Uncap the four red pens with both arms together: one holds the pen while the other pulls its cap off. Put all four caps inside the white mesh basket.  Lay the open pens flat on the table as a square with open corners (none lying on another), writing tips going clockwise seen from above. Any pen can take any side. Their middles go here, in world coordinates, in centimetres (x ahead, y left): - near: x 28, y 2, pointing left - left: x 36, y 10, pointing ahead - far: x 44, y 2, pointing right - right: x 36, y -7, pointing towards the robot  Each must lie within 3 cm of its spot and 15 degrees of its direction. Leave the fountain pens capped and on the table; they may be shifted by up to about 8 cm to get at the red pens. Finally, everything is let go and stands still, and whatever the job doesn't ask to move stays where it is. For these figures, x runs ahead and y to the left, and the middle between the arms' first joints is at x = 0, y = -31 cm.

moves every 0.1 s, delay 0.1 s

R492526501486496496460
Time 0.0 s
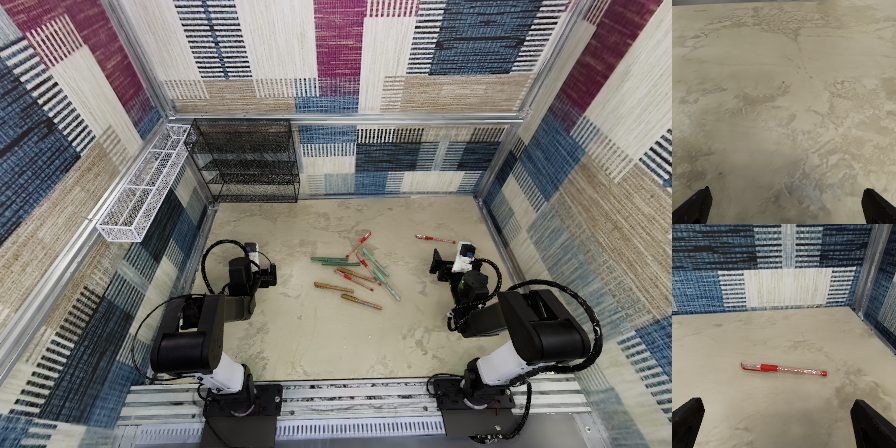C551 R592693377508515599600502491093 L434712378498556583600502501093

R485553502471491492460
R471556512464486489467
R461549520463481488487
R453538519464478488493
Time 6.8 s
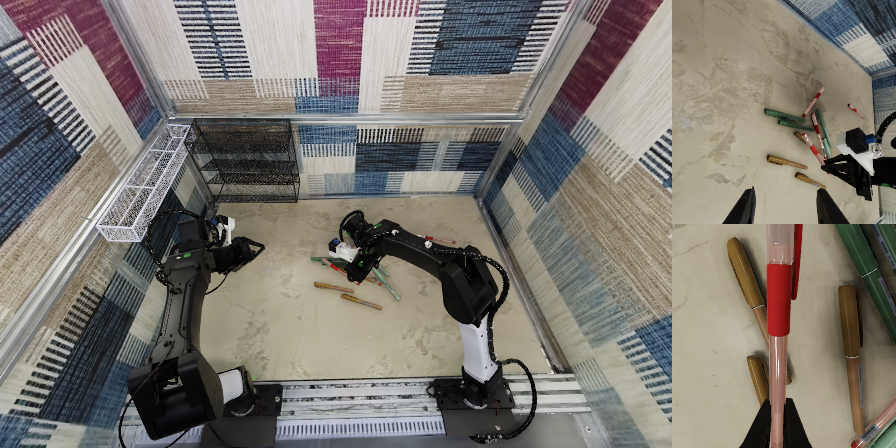C551 R505704361460591493552529580008 L446664362555559559569428508038

R431428474476497539492 L518442468497501479500
R437428473474495538492 L514456476499501486500
R443431470472492536492 L510466482501501490500
R451430470473490534492 L508477488501501493500
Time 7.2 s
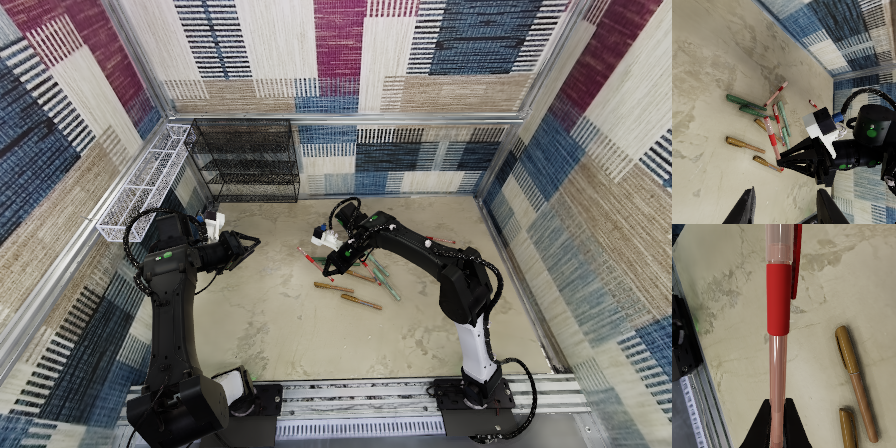C551 R487688355433570476537560571008 L448651356561553559560420509038

R457427472475488533492 L506484491501501494500
R467431475480488528492 L506486493501502495500
R475435479485488525492 L506487494501502496500
R484448484490491519492 L506486494502502496500
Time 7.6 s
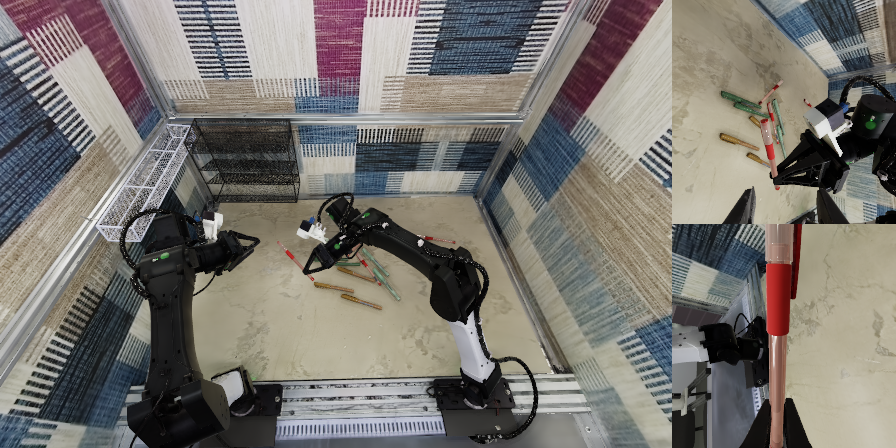C551 R475674350421545459515579559008 L448650355562552559558419511038

R490459488494493514492 L506487495502502496500
R494470492497495510492 L505489495502502497500
R496474494499495508492 L503492496
R497477495499496508492 L502495498
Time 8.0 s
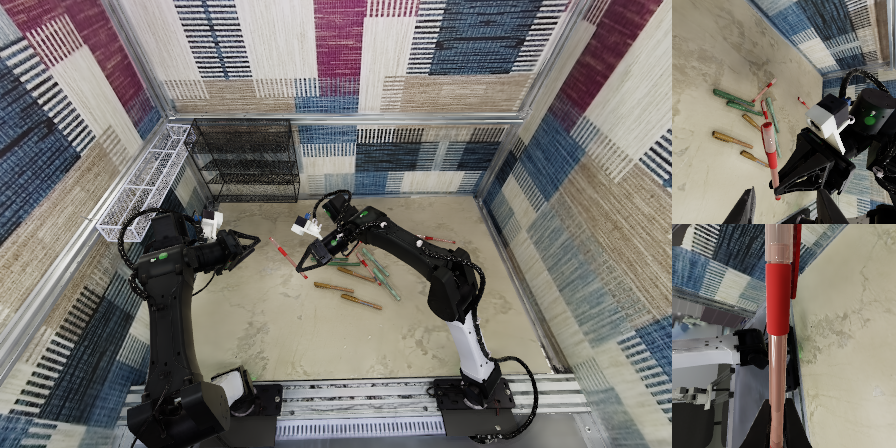C551 R473669348419538455508583556008 L449647354564549559556417508038

R498479495499496507492 L501499499
R499481494499496506492
R499482495499497506492
R499484496500497505492
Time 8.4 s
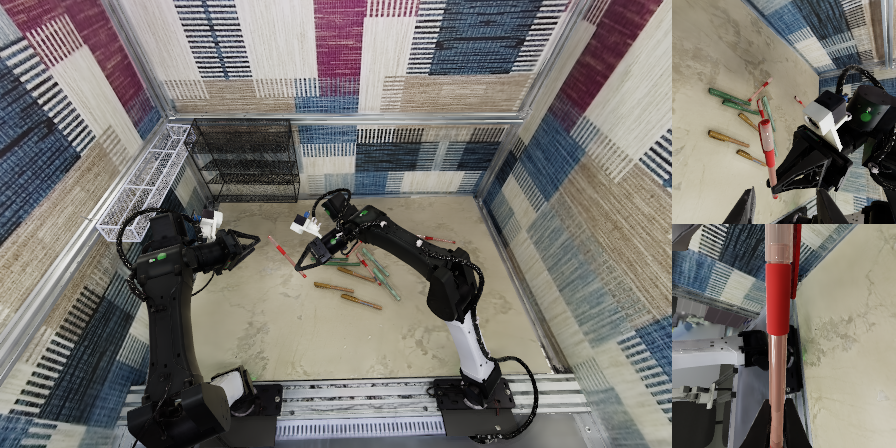C551 R473667348419535454505583555008 L450646354565549559555417508038

R500489496500498503492
R500491498
R501496498
hold
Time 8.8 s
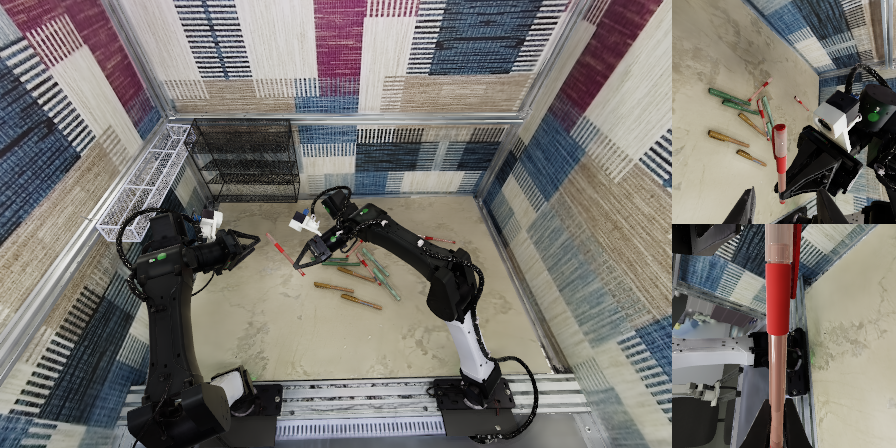C551 R472664347419533452501583555008 L450646354565549559555417508038

hold
hold
hold
hold
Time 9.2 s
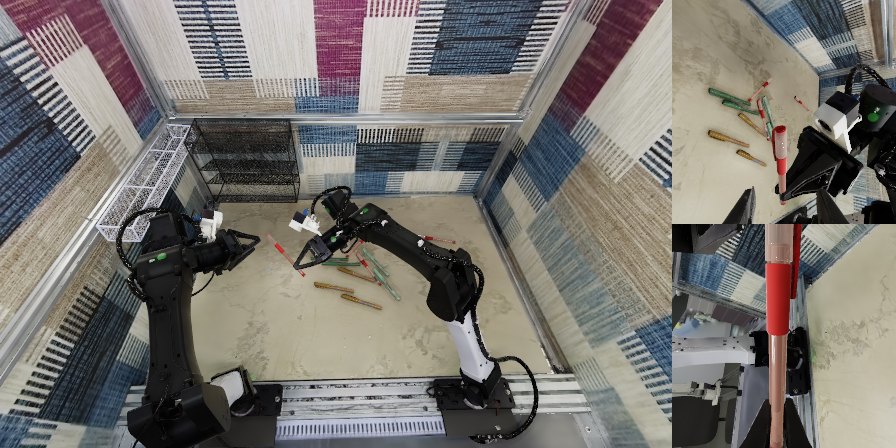C551 R472664347419533452501584555008 L450646354565549559555417508038

L501505516501497500495
L502509532502493499495
L510520536499495499500
L515527535497497499500
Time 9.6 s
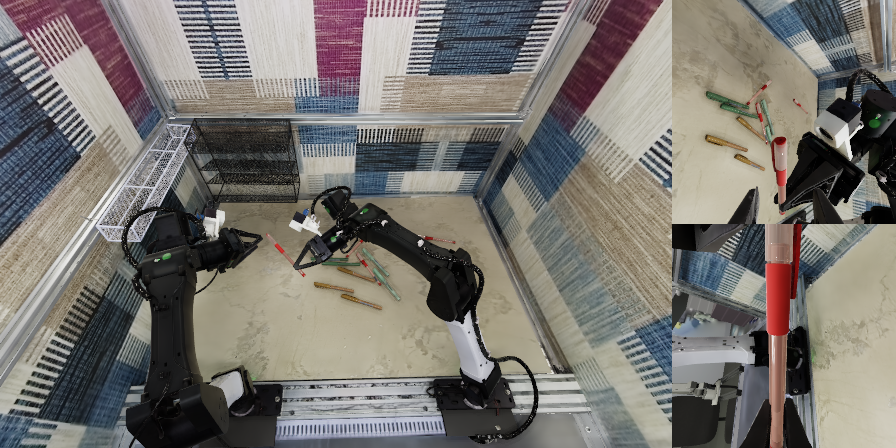C551 R472664347419533452501583555008 L452649358565548559554416508034

L514526528496499500500
L511523521496499500500
L504513515498498501500
L500507511499497501500
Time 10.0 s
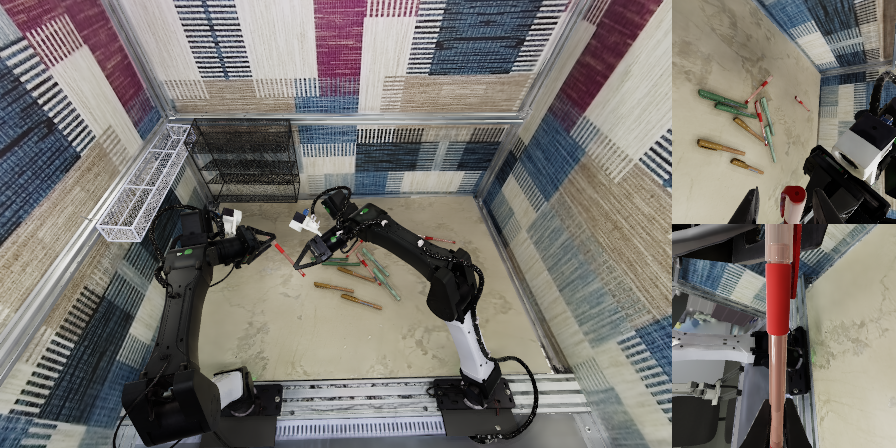C551 R472664347419533452501583555008 L458655363567549555553416510034

L497506509499497501466
L497506507499498501466
L497507507499498502487
L497507507498498502489
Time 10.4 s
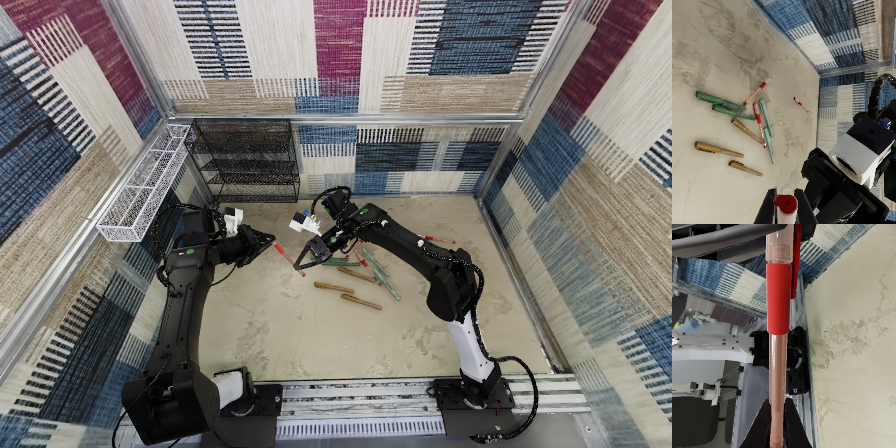C551 R473664347419534452502583555008 L458655363567549556553416510011

L497507506499498502489
R500498499 L497506505499498502489
R500496498 L497504504
R500496498499498503493 L497503504
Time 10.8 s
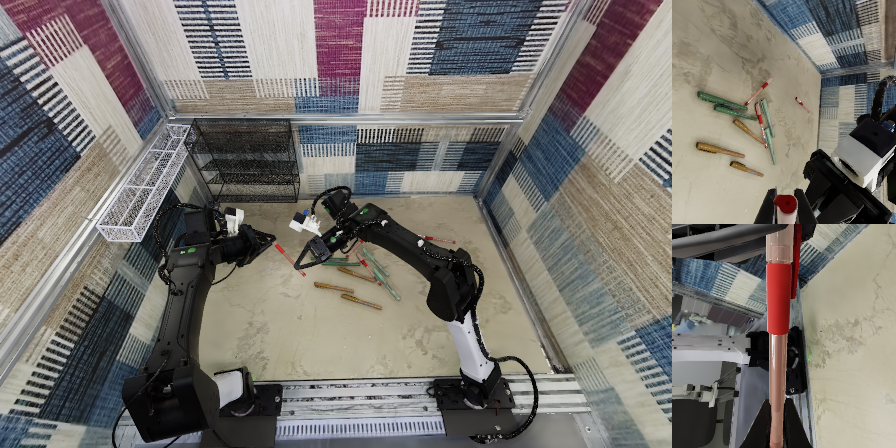C551 R473665347419535453504583556008 L458656364567549556553416511011

R503502491494497499493 L486491511507494505490
R506508483489496495493 L476478519514490508490
R510513474483495491493 L466468528520486512490
R513519466478494486493 L455459537526482516490
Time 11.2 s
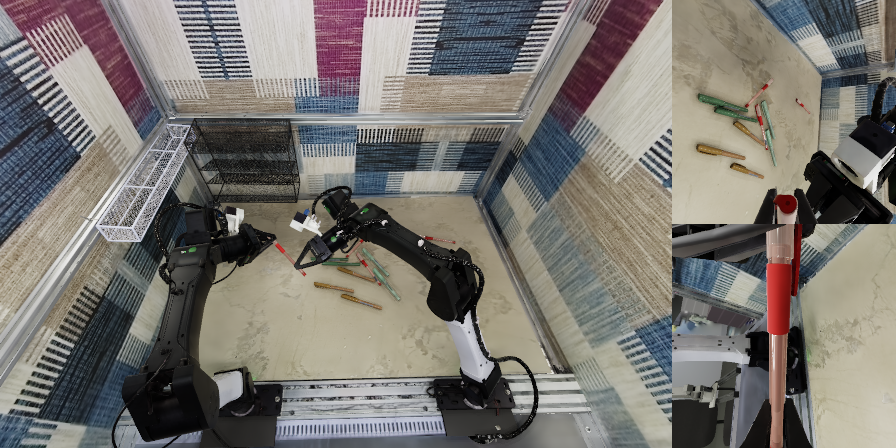C551 R473665347419535453504583555007 L458656365566549557554416511011

R515520461475494484493 L449451541530480518490
R516521458472494482493 L446444543533479520490
R511518471480496486493 L466451527525488513490
R508512487488499490493 L487465512516496507490
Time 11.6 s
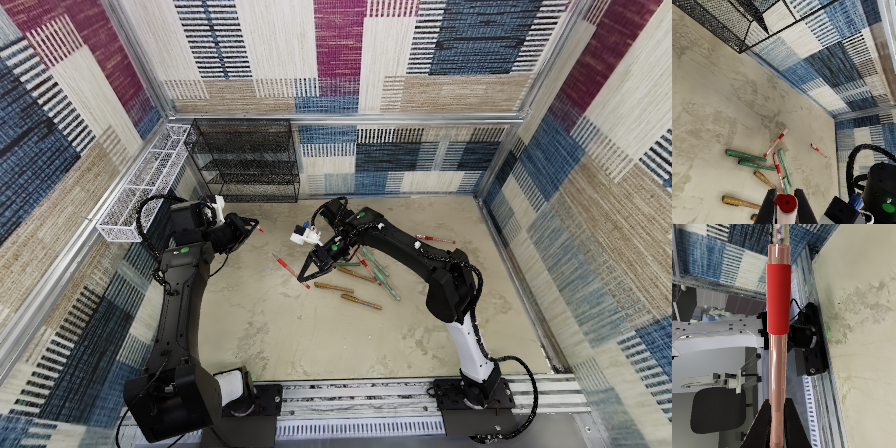C551 R476668337426533442510592539008 L444648376545544578565424506011

R506510496492501493493 L496476504510500504490
R505510499494501494493 L499480501507501502490
R504510500495501495492 L501481499506502502490
R504509500496501495492 L502481498506502501490
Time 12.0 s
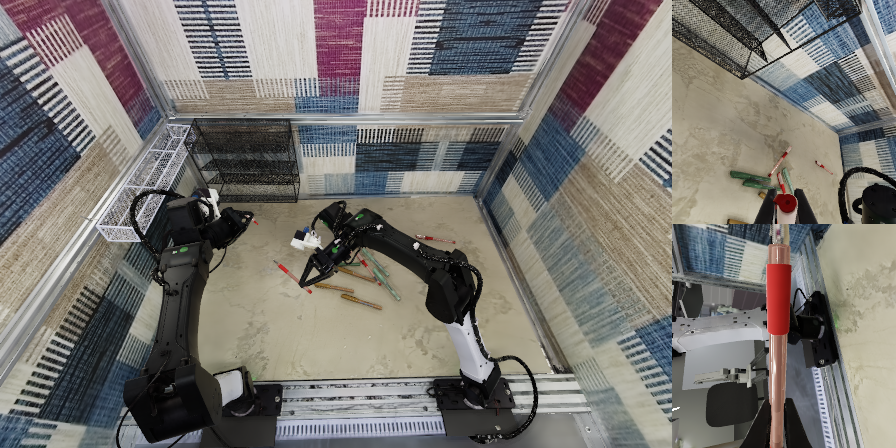C551 R477669336427533440512593536008 L442646378542542581566425505011

R503509501497501495492 L502483498506503501490
R502509501497501496492 L502487498504503501490
R501508501498501497492 L503491497503503500490
R500507501 L504493497502502500490
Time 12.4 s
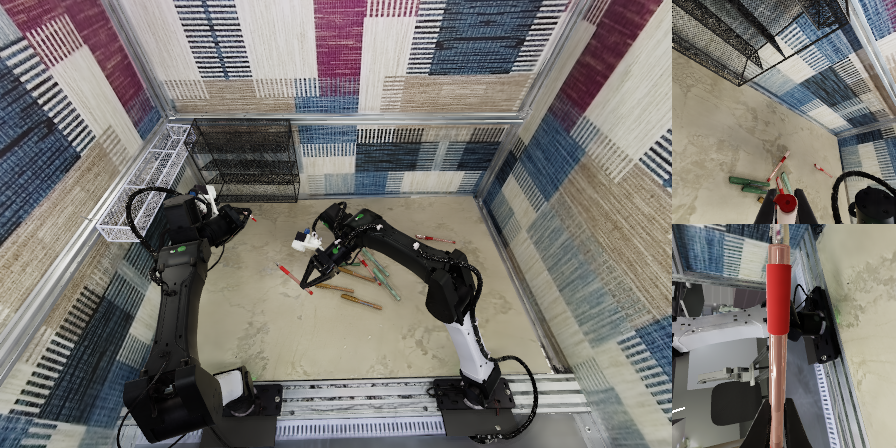C551 R477669335428533439514593533008 L442643378542539582567426501011

R499506501 L504498497
R498503502 L503499497
R498503502 L502499498
R498503502 L502501498
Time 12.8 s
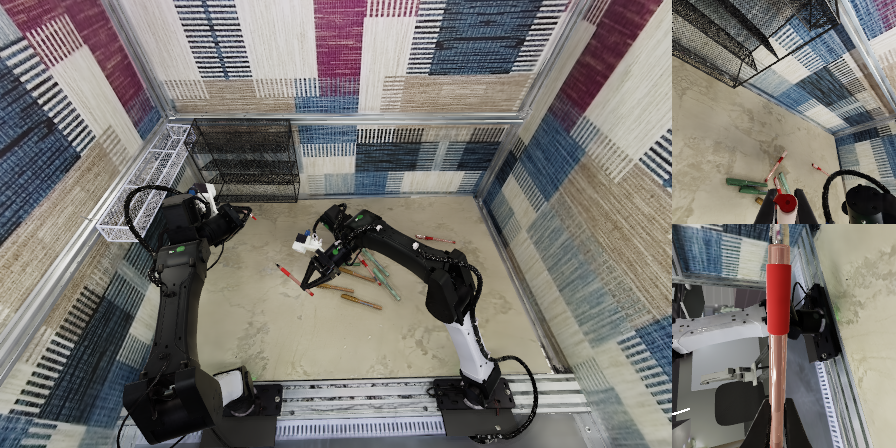C551 R477670335428533439516593532008 L442641378543538582567426499011

R499502502 L501502499
R499502502 L501503500
R500502501 L500503500
R500501501 L500503500
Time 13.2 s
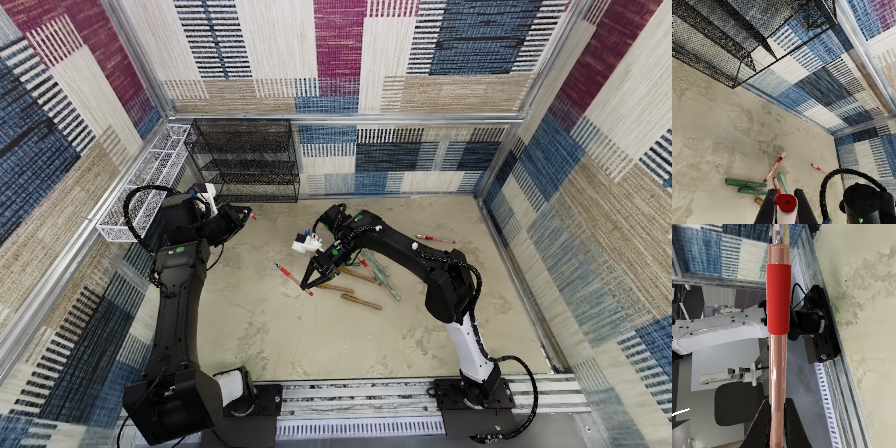C551 R477671335428533439516593532008 L442641377543538582567426499011

L500503500
L500503500
L500503500
L499503500
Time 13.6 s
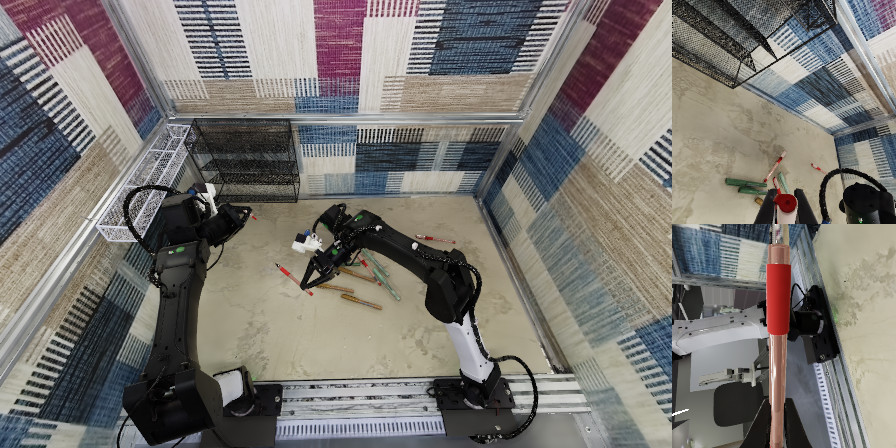C551 R477671335428533440516593533008 L442641377543538582567426499011

R488506516505506499492 L484503499498496510490
R476511532509512498492 L469504499497493519490
R466514544511517499492 L449487499498488529490
R461514551511520499492 L434471501500485534490
R459507554510522502492 L426463497499483537490
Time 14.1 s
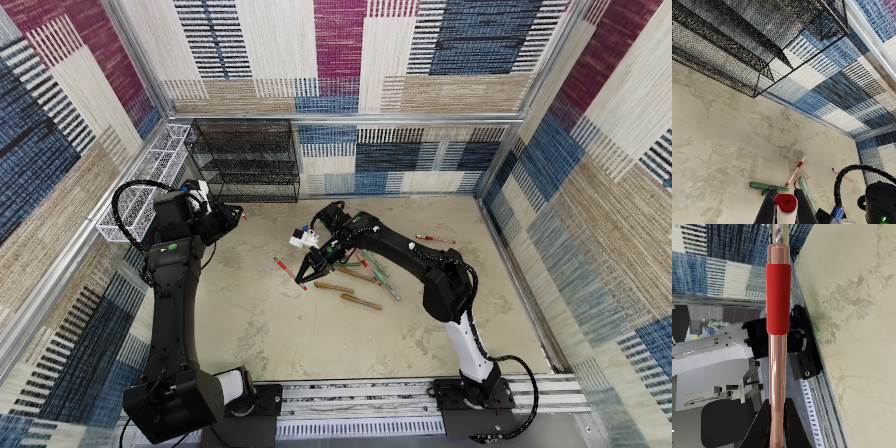C551 R471677345422540452524590537008 L432636377527543586581441504011

R459499556510524505492 L424465490497482538490
R462490551509523508492 L425471481492482537490
R464485545508521509492 L426473475489482537490
R472486532506514508492 L428473470488482534490
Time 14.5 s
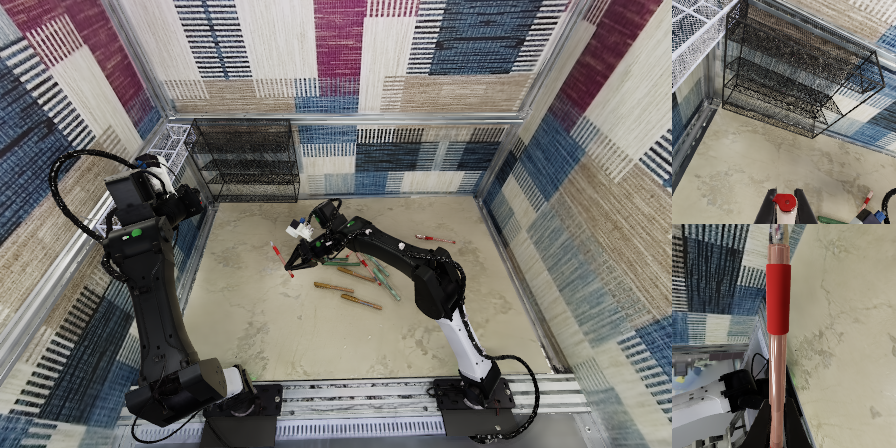C551 R462681359414543472531588536008 L409619374494544590595474519011

R479489520504509506493 L430473467487481532490
R485487511504505505492 L437476470490482525490
R489483506504503505492 L443479476492484519490
R490480504505502506493 L455493485493488511490
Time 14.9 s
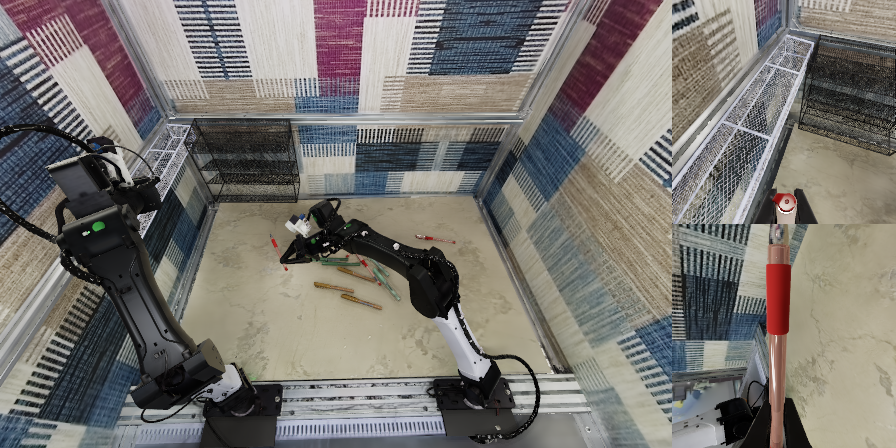C551 R459684363412542478534588533008 L390607365466541584593502536011

R491480503505501506492 L463504492493490505490
R491481502505500506493 L476510497494494501490
R492482501505500505493 L484509499496496500490
R493483501504500504493 L490505499497497501490
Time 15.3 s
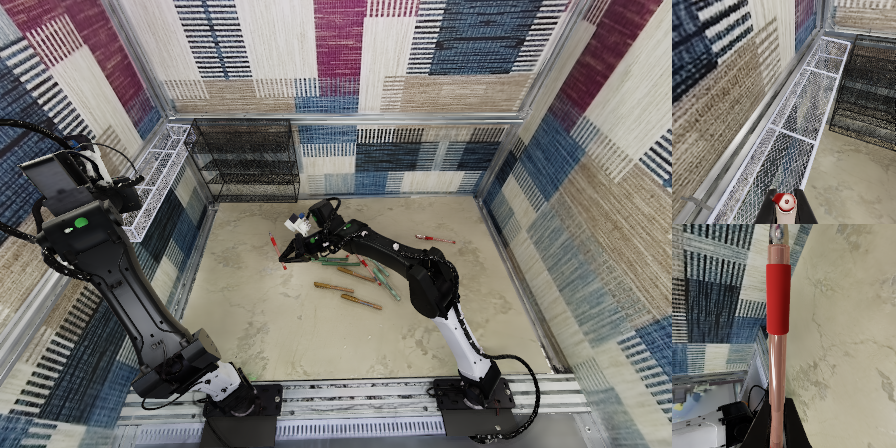C551 R458682364411541479532588534008 L382607364460544580591508541011

R495486501503500503493 L493502499498497501490
R498492501 L493502499499497501490
R500497501 L493502499499497500490
L494502499
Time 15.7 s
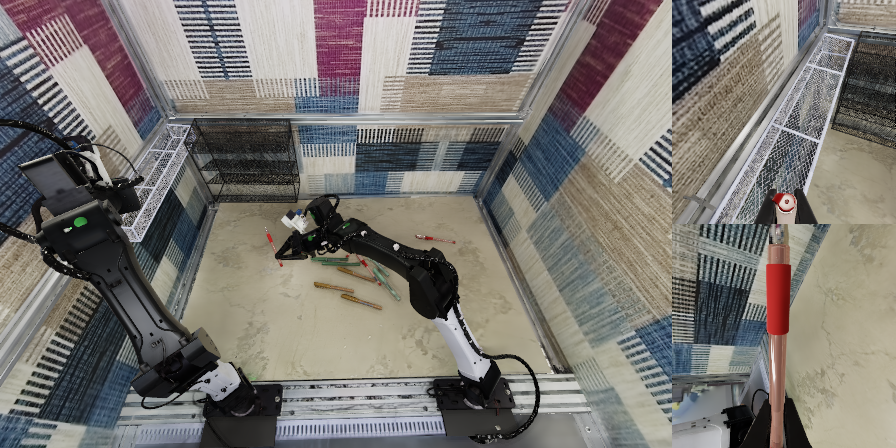C551 R456679364410539480530588537008 L382607364459544580590508542011

L495502500
L496501500
L498500500
hold
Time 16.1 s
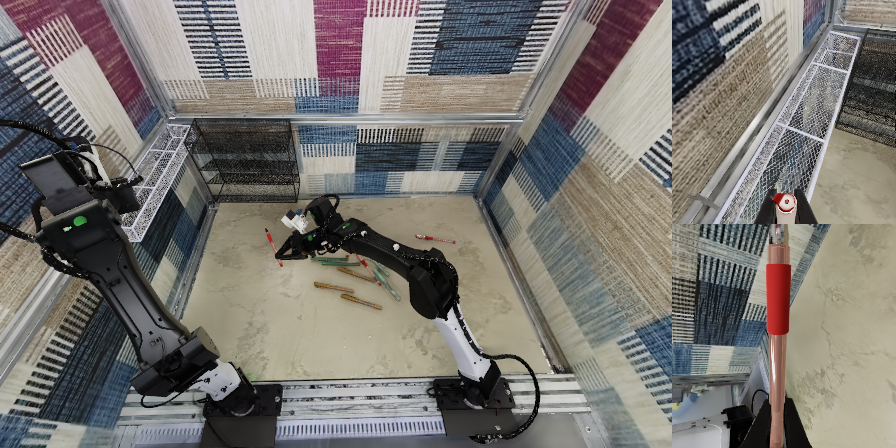C551 R456679364410539480530588537008 L380608364457544579590509543011

hold
hold
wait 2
L495512498495500498490
L489523497490500496490
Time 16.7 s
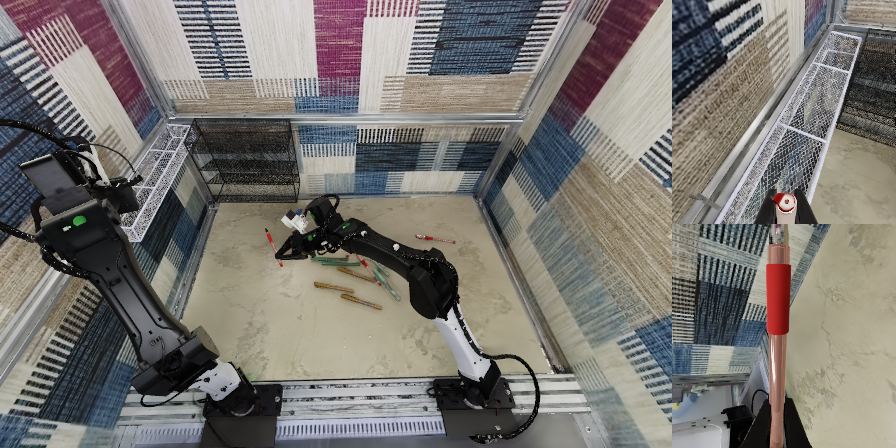C551 R456679364410539480530588537008 L380608363457545578589509544011

L481538499485499493490
L478550502482499490490
L485551503483500490490
L492546502485501491490
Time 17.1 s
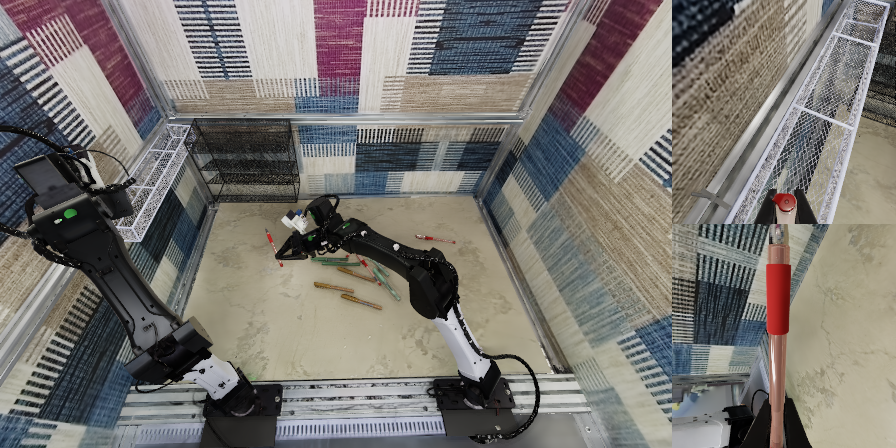C551 R456679364410539480530588537008 L373620364459559569589508545011

L499531502489502494490
L500523503492502495490
L500517503494501497490
L501511502496501498490
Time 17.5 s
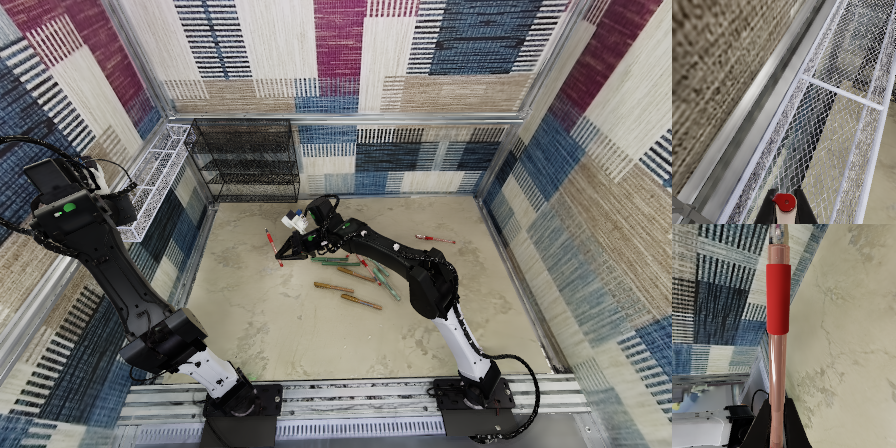C551 R456679364410539480530588537008 L371628365463567564589507544011

L503505501498501499514
L503503501498502500509
L503503501499502500507
L503503501
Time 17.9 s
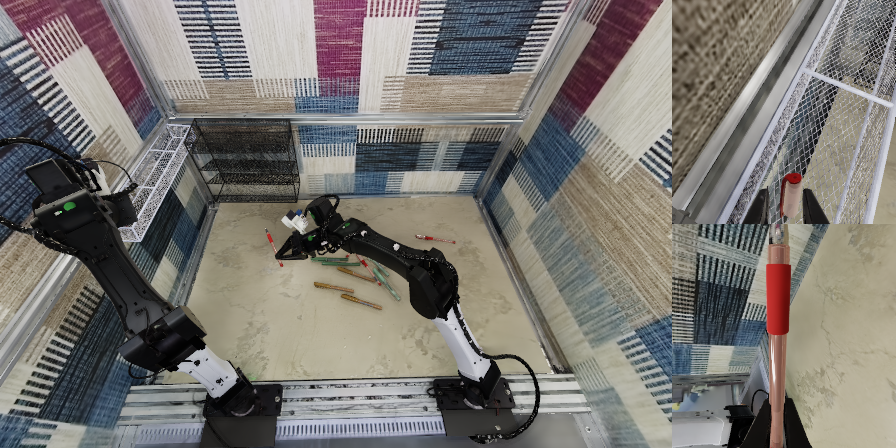C551 R456679364410539480530588537008 L371628365463568564589507544020

L503504501
L503504501
L502503501
L501502500
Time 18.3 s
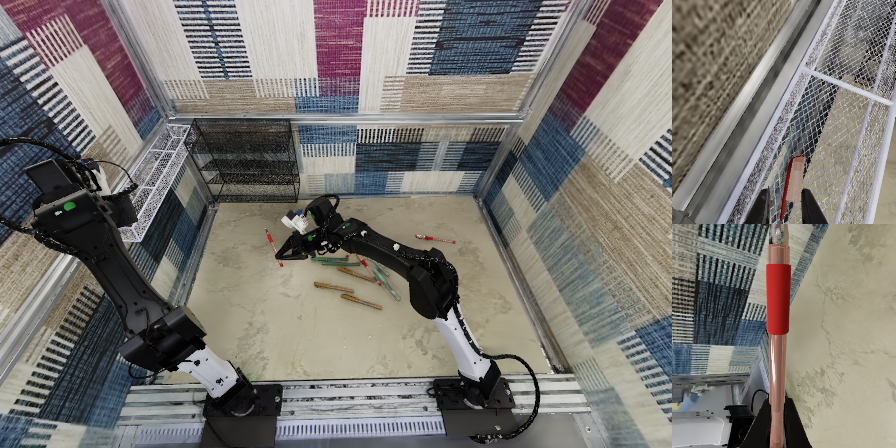C551 R456679364410539480530588537008 L371629365463568563590508544020

hold
L504489500505499500500
L507477500510499500500
L524473505512498495518
L540470511514498491518
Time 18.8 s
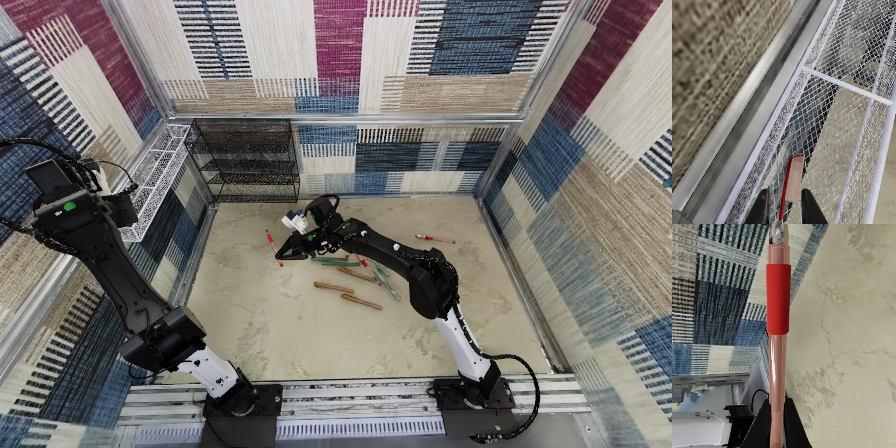C551 R456679364410539480530588537008 L372628365464567564589505545028

L560481523511501486510
L570493529507503482500
L574507529501504479500
L572516526497503478500
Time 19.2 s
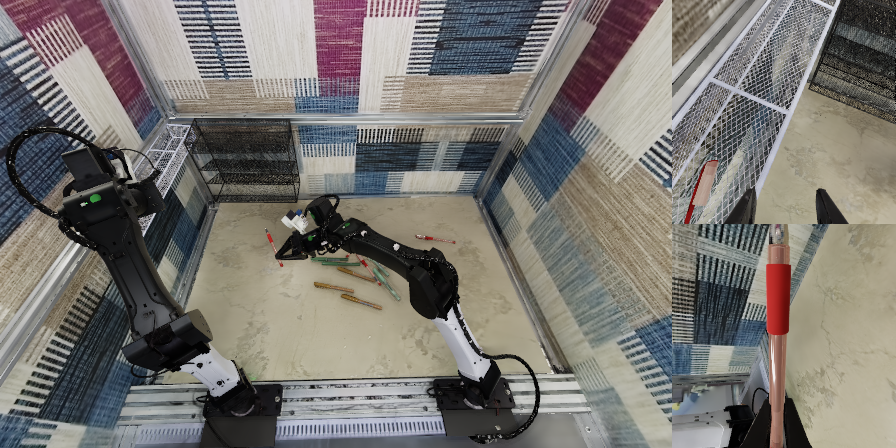C551 R456679364410539480530588537008 L395626375480568571592489537037

L569524521494502478500
L568531519491502478500
L567541514487502479500
L567547510485503479500
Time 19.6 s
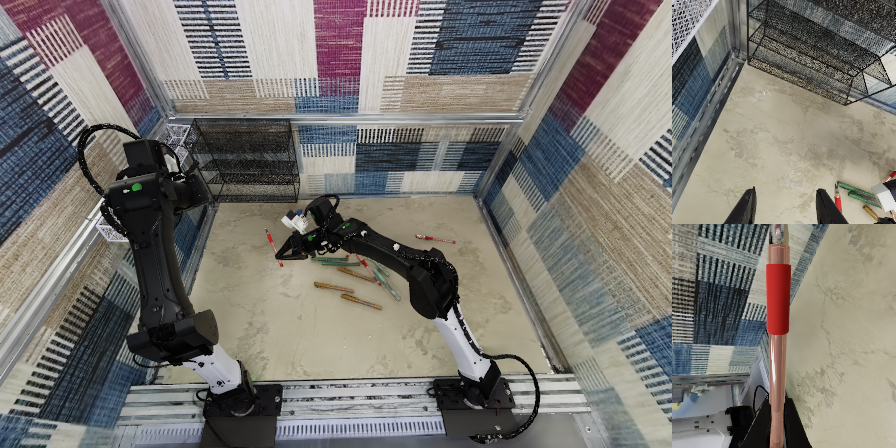C551 R456679364410539480530588537008 L419633381500574567592473529037

L563555503483504480500
L559558498482504480500
L546554491483503483500
L536545487486502486500
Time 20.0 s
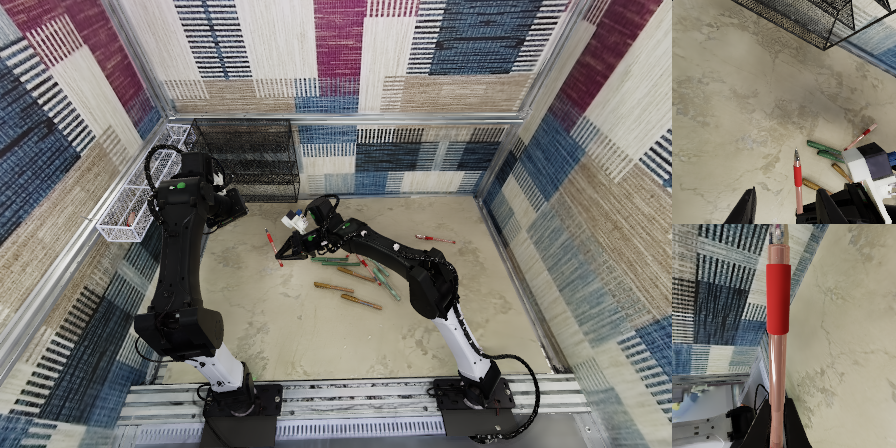C551 R456679364410539480530588537008 L439654380518586547589465530037

L522532487491501490500
L515521487494500493500
L509504492499499496500
L507494496502499497500
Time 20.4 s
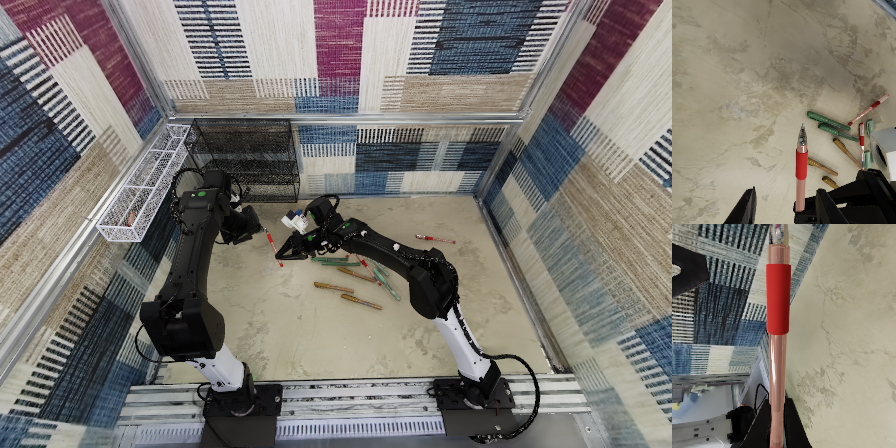C551 R456679364410539480530588537008 L443666376524590536587463534037

L506490498502499497500
L505492498502499497500
L505494497
L504494497
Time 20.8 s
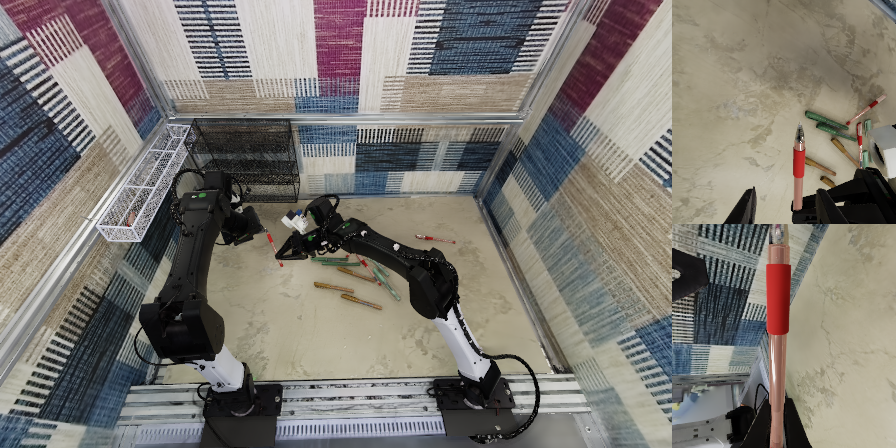C551 R456679364410539480530588537008 L443665376525589538586462534037

L504495497
L503497498
L502499499
hold
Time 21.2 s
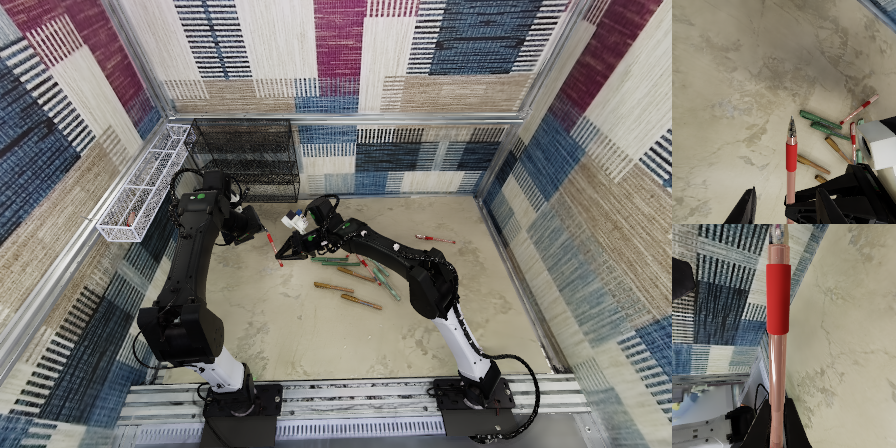C551 R456679364410539480530588537008 L444663375526588539585460534037

hold
hold
L505512509
L510522518500499499500
L515537520498500499500
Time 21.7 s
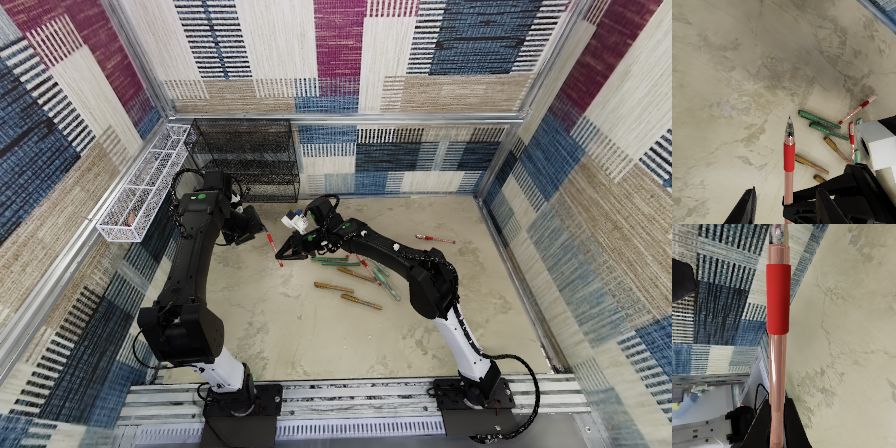C551 R456679364410539480530588537008 L446665376527588539585459533037

L515547519495501500500
L511545514494501501500
L507538508494500501500
L501523506497499501500
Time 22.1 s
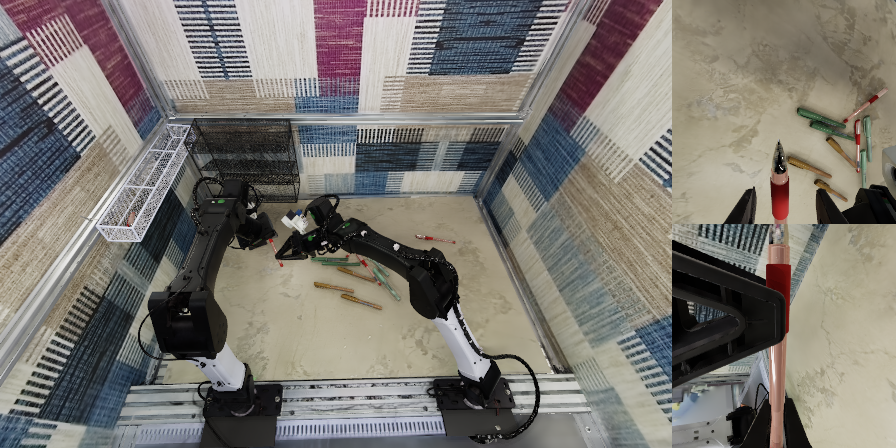C551 R456679364410539480530588537008 L452677378529590533585460534037

L497513506
L496509506499499502462
L496509505499499502462
L496509504498499502484
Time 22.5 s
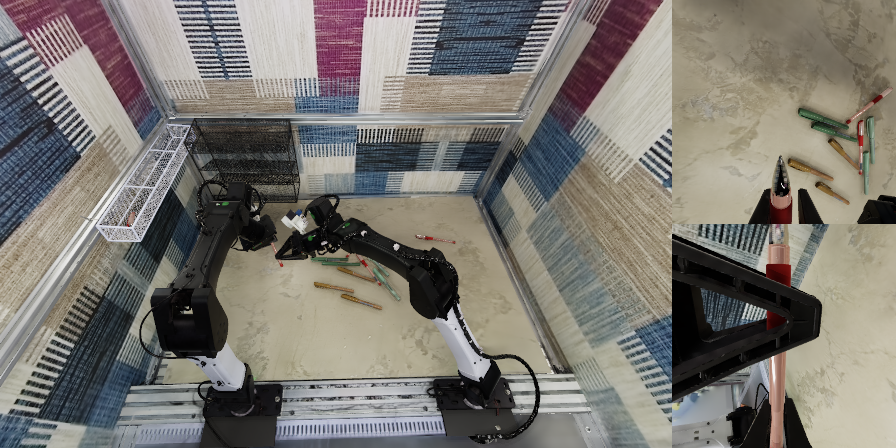C551 R456679364410539480530588537008 L452678379529590533585460534009

L497509504498499501491
L497508504498499501491
L497508503498499502491
R499498500 L496506503
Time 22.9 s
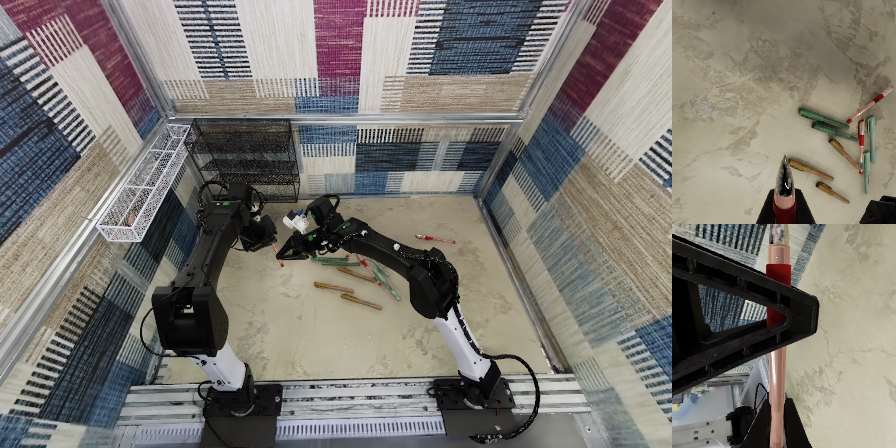C551 R457680364411541480532588536008 L453679379530590532585459533009

R498497499 L496503502
R497496499502499503522 L494497502501498502491
R497496499502499503522 L493491501502498501491
R510497500498500500518 L494491501503498501491
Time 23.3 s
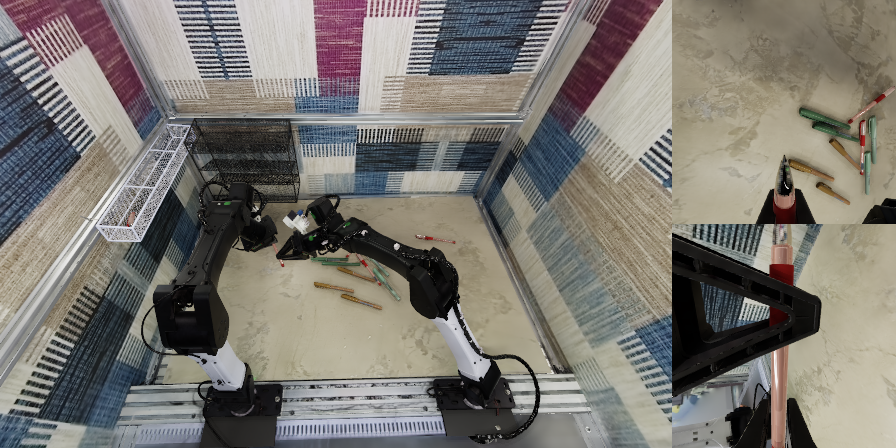C551 R456679365410539481530588537028 L452681379528591531585462535009

R525502499493501494500 L499487500503500499491
R543508518487510488513 L487495500503507506491
R557512537483519484512 L475503500503515513491
R567521556479527480507 L457517501499520519491
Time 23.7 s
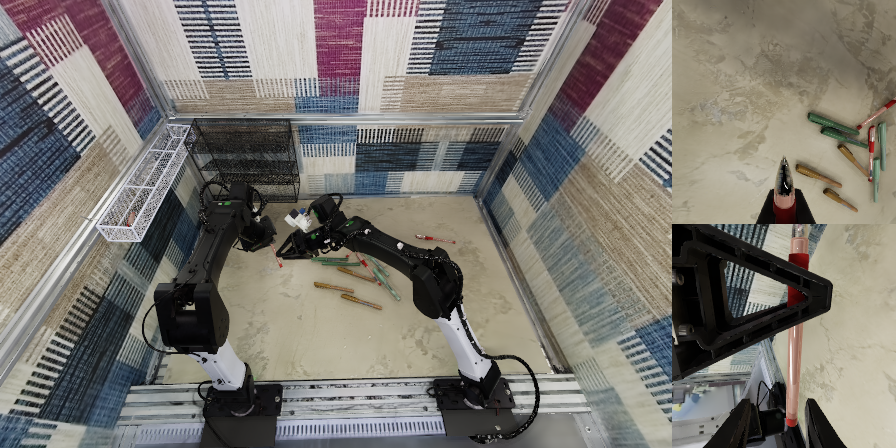C551 R462677368410541482534588532040 L448682380524592531588466533009

R570532563476532478500 L444528502495523522491
R569538558473533477500 L437536499491525521491
R567538553473533478500 L434538495489526520491
R569541548472534478500 L436538492488525517491
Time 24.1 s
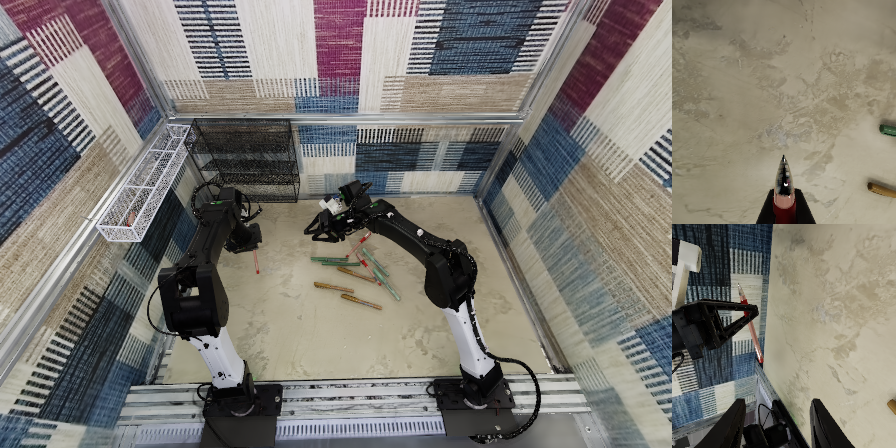C551 R483679388414552502552586504041 L429697382508598519597488519009

R573550546470534478500 L439538491489524514491
R579559540468535477500 L453538493492517509491
R584562536467536478500 L464538496495511505491
R587559527467536479500 L483532496497507502491
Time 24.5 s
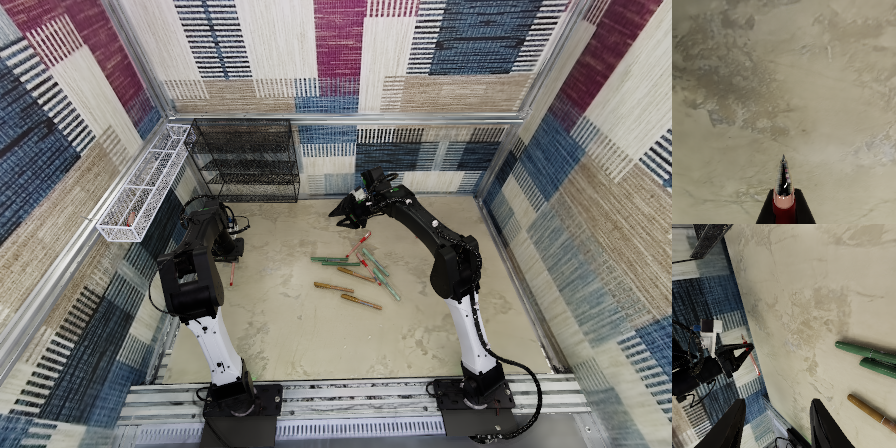C551 R504684404425564517558576470041 L411713380498600507600501506009

R589554523468536480500 L496529493497506499491
R590551516468536481500 L503522490497505498491
R592550511468536482500 L505516489497504497491
R594550501467537482500 L504508491497503497491
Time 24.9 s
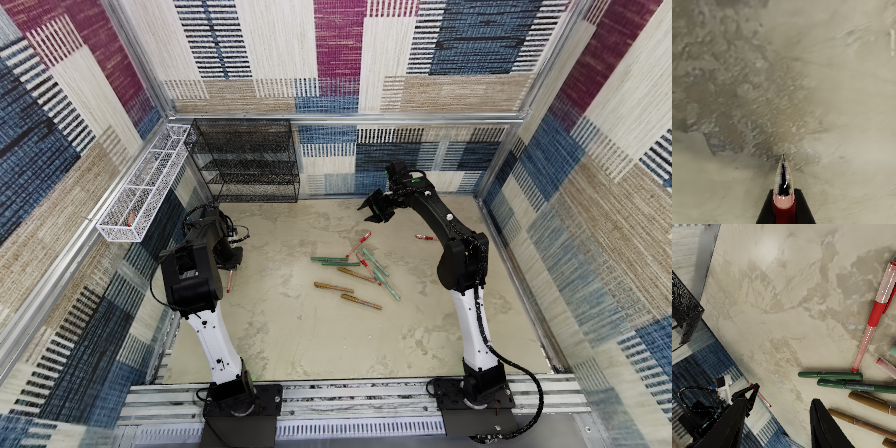C551 R529690414441576526550560438041 L410722378498600504600501503009

R595550495467537483500 L504502493498503498491
R596547488467537483500 L504499493498503498491
R596545483467537484500 L504497493499502498491
R595543478468537485500 L504497493498502497491
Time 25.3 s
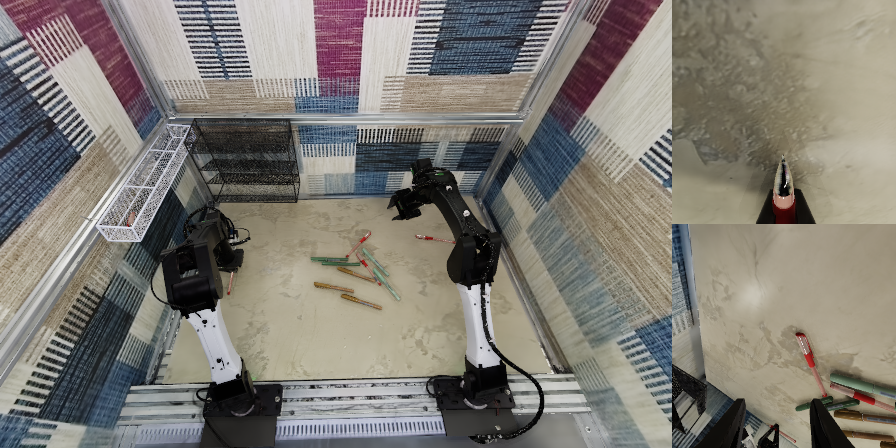C551 R556695418459587528530541414041 L410724378498600504600502503009

R595541473468537486500 L505497492498502497491
R592542472471536487500 L504496493498502497491
R590541473474535488500 L503496494
R577545474477529490500 L503496495
